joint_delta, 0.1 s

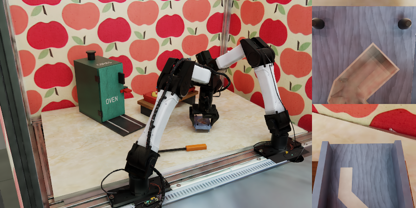R joints 8 117 82 -1 -10 -8, 559 -199 116, 77 26 -58, 33 -94 1, 78. L joints -61 132 110 -56 -8 -32, 262 -114 33, 21 -10 -97, -47 -88 -2, 78. Camera -699 577 632, 83 -40 -40, -43 -90 0

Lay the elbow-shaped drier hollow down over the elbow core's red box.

R500507501499500499490 L499473519482499500490
